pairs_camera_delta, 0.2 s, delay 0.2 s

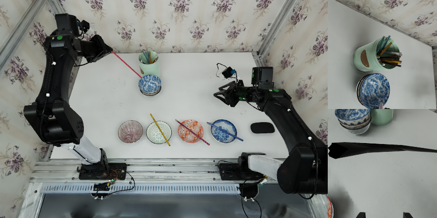R 238 -73 782, -61 -14 78, 65 -64 40, 35. L -227 -245 754, 48 -23 85, 77 -35 -53, 5. Camera 818, -1 -52 -85

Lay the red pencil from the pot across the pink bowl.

R: position x=+0 y=+0 z=+0 rotation rx=+0.1 ry=+0.0 rz=+0.0 grip=+1 | L: position x=+1 y=+75 z=-7 rotation rx=-10.4 ry=+8.2 rz=-1.0 grip=-5
